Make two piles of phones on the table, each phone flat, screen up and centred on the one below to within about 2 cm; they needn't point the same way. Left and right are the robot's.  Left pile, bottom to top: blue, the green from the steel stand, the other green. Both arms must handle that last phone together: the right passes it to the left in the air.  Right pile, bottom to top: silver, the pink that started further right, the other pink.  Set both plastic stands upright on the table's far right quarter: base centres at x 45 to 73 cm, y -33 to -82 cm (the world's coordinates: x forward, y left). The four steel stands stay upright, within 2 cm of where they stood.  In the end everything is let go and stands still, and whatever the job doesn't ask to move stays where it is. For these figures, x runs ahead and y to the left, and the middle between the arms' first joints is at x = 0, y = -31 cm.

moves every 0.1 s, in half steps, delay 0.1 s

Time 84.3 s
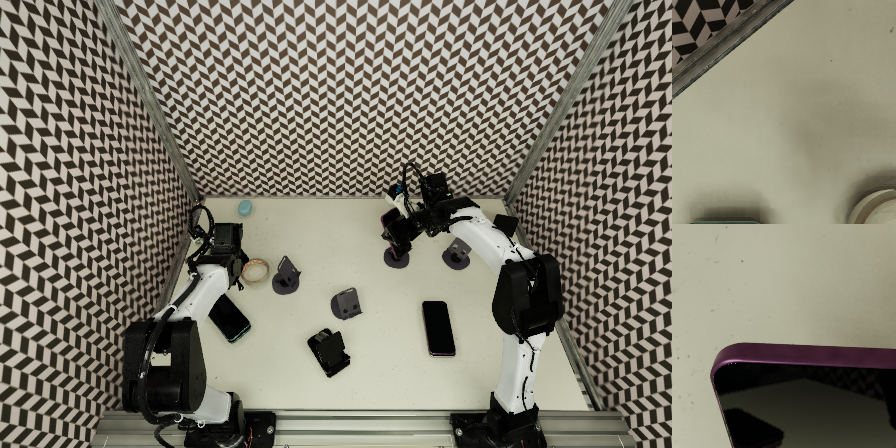C551 R541693402454578542572505569093 L416696371451572549571501570093

R495516532506510501500
R498516526504508499500
R502514520502508499500
R504510519503508498500
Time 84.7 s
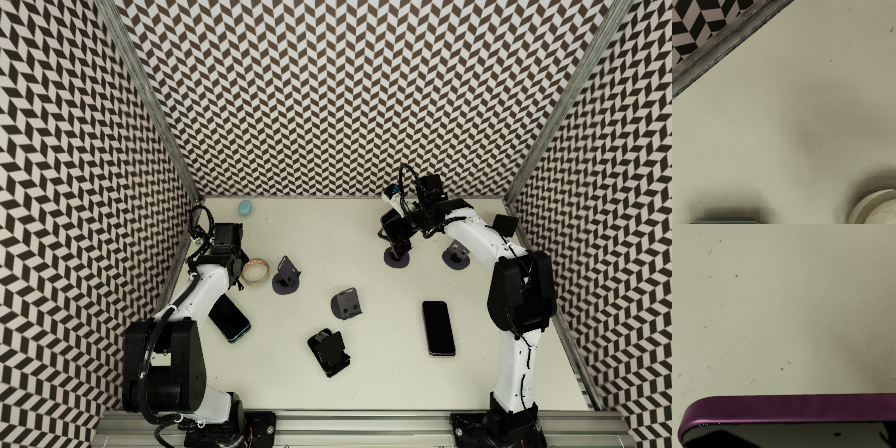C551 R539695404454577544573505568093 L416696371451572549571501570093

R505510518502508499500
R506512515502508499500
R506512515502508499500
R507512514502508499500
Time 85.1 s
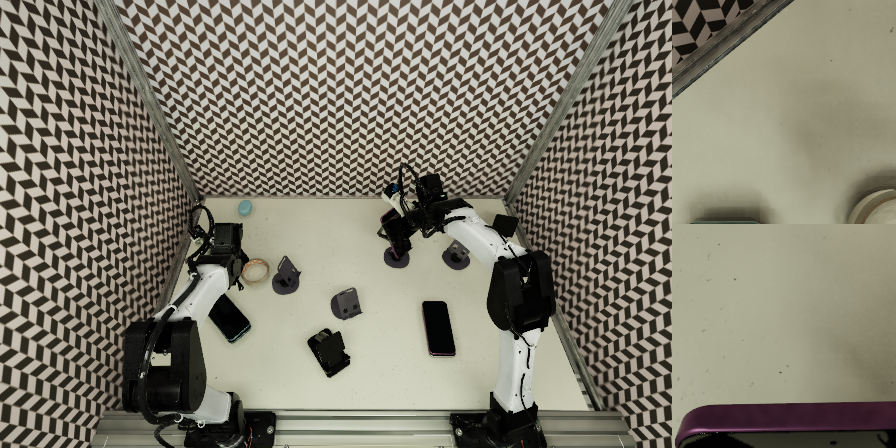C551 R539694405454577545573504568093 L416696371451572549571501570093

R505510511501506497463
R505508507501504497463
R503504505500502500480
R501504502500502500486
